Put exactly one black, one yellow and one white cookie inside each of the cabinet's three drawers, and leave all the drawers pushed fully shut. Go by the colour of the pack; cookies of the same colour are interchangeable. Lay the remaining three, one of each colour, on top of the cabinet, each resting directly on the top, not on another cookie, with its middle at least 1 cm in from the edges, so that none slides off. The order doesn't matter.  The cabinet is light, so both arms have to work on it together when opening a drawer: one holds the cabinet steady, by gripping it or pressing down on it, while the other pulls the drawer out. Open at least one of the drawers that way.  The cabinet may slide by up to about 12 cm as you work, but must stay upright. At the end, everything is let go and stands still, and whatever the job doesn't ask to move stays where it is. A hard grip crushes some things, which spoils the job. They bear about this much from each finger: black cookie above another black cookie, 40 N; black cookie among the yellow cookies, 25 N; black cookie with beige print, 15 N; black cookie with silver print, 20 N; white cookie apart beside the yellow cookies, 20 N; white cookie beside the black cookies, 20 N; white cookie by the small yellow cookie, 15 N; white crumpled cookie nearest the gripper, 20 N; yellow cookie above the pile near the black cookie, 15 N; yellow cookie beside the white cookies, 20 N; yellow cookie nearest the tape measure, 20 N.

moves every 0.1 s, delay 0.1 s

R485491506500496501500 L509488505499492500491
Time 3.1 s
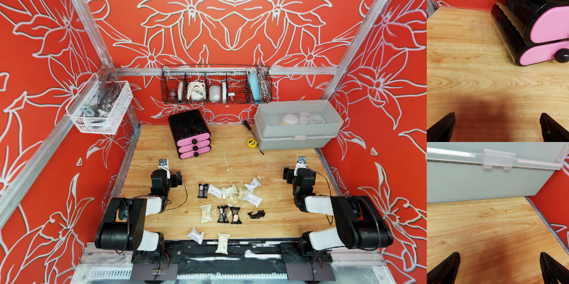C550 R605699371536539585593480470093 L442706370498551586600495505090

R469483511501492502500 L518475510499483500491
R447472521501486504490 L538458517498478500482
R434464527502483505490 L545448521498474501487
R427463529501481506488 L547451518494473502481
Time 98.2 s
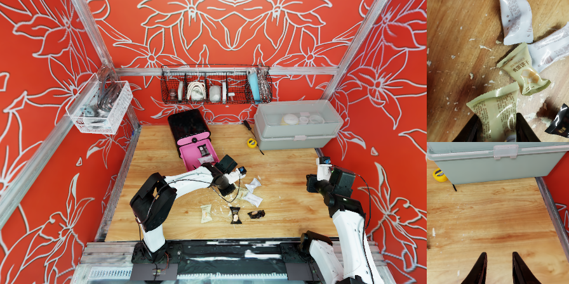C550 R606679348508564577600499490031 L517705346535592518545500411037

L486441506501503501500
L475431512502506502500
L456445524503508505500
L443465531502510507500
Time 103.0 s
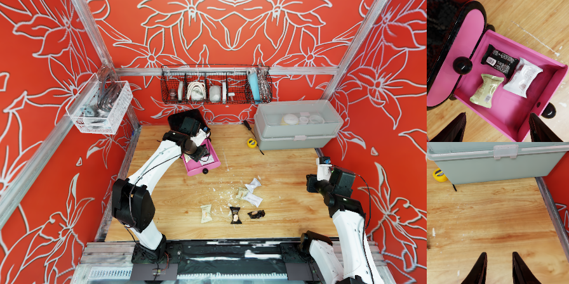C550 R606679348508564577600499490031 L480673376506586551584523451068

L513493476529431479500
L510502475538435474500
L510505477545437470500
L507520477536454481500
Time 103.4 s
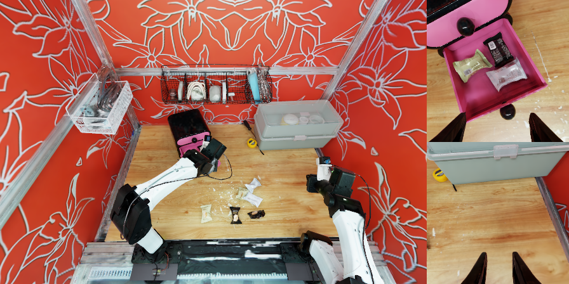C550 R606679348508564577600499490031 L488679364486573567599512508068

L506528477525470491500
L500519489517481497500
L495511498511487500500
L493498504510491500500
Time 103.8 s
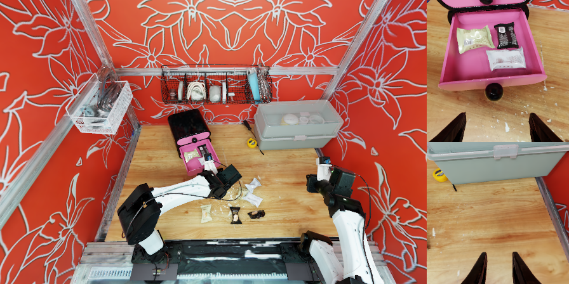C550 R606679348508564577600499490031 L492687357477564573595500530068

L494494505508494501500
L494496504507496503500
L494497503506497504500
L495498502504498504500
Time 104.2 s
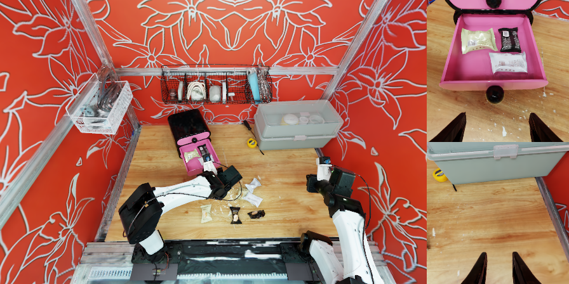C550 R606679348508564577600499490031 L491686358475561575594497534068

L496499501503498504500
L497500500501499503500
L498501500
hold
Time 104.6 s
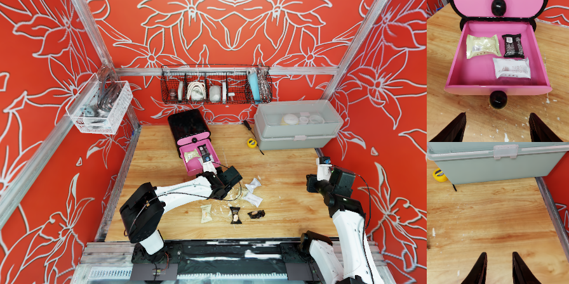C550 R606679348508564577600499490031 L490685359472558577593498536068

hold
hold
L504510511502502497500
L508520523504503494500
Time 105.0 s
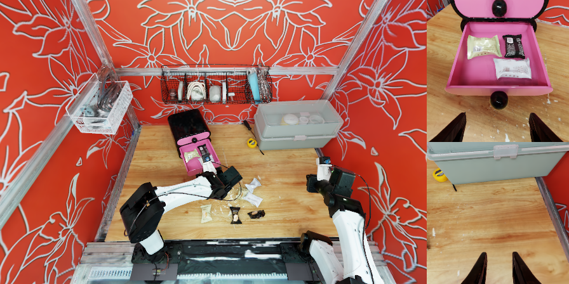C550 R606679348508564577600499490031 L490686359472558577594498535068

L505525530504503495500
L500524535502503497500
L498510542504504497500
L497499548506505497500
